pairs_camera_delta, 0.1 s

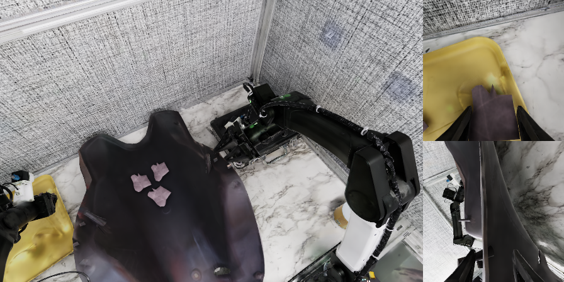R 30 38 644, -81 53 24, 56 62 55, 45. L -537 192 737, -17 -7 98, 96 -24 15, 51. Camera 752, -1 -53 -85

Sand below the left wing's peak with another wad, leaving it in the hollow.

R: position x=-19 y=+1 z=-4 rotation rx=+1.7 ry=-0.7 rz=+0.9 grip=+1 | L: position x=+21 y=-35 z=-62 rotation rx=-0.3 ry=-3.0 rz=+2.0 grip=-41
